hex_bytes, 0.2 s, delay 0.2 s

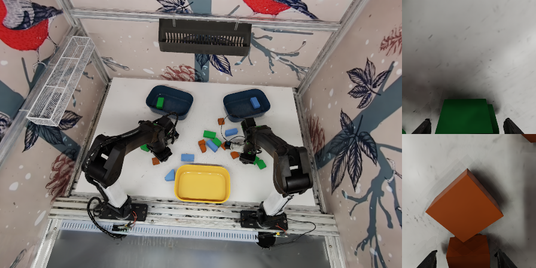R 245 956 392, 2 100 -1, 30 1 96, 53. L -172 954 398, -1 100 -1, 71 0 -71, 63. Camera 978, 2 88 48, 100 -2 0

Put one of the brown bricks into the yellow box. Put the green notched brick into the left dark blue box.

8008008008008008007A480080080080080080059F
